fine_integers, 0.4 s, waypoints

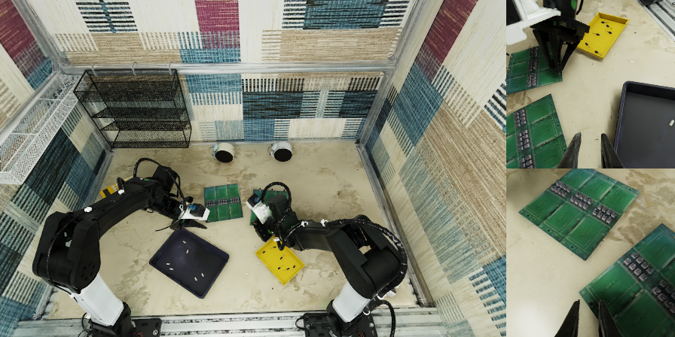R 324 -80 40, 52 52 -68, 70 -71 -1, 18. L 281 90 118, -12 -75 -65, -94 30 -17, 19. Camera -127 -61 884, 63 -1 -77, -3 -100 -1
32361,-7964,3994,-24335,-9882,-10492,1805,28073,8951,11764,13575,-20057,8166,1918

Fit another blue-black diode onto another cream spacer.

31405,-8622,7622,-22855,-13610,-10630,1822,27622,11698,10935,14164,-22151,6514,1840
